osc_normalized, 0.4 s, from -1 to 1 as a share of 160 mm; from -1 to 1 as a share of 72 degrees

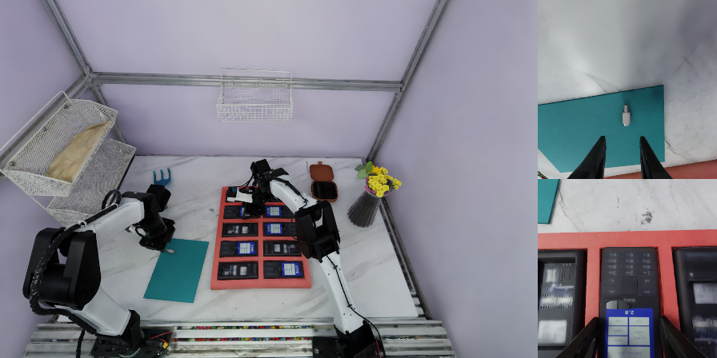R 441 30 39, -3 56 -83, 100 5 -1, 55. L 276 284 59, -2 0 -100, 98 -22 -2, 32. Camera -98 -54 862, 65 0 -76, 3 -100 3

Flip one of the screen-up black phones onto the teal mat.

[0.038, 0.062, 0.254, 0.056, -0.034, 0.006, 0.15, 0.000, 0.000, 0.000, 0.000, 0.000, 0.000, 0.31]
